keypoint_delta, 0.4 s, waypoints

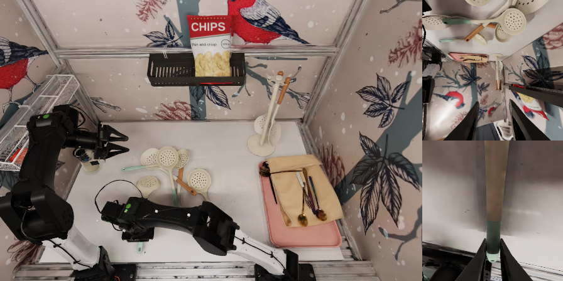R -261 845 235, -15 99 -1, 99 15 7, 22. L -296 576 460, 81 52 28, -29 -5 95, 45. Camera 874, 0 77 64, 100 0 0

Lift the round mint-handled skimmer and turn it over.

R500492500480497499521503501 L500500500499500504501500496
